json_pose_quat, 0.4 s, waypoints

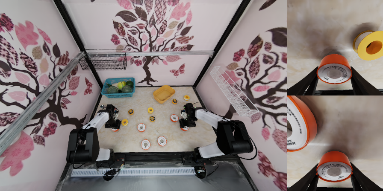R 231 -292 24, -4 0 -100, 6 -100 0, 68. L 230 314 36, 1 0 -100, -9 -100 0, 68. Camera -57 63 797, 64 0 -77, -1 -100 -1
{"right": {"position": [0.231, -0.292, 0.024], "rotation": [0.002, -0.999, -0.028, 0.020], "gripper": 0.068}, "left": {"position": [0.230, 0.314, 0.036], "rotation": [0.001, 0.999, -0.044, 0.004], "gripper": 0.068}}

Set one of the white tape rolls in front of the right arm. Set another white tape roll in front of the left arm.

{"right": {"position": [0.238, -0.291, 0.020], "rotation": [0.001, -1.000, -0.028, 0.007], "gripper": 0.062}, "left": {"position": [0.227, 0.314, 0.022], "rotation": [-0.002, 0.999, -0.044, -0.004], "gripper": 0.062}}
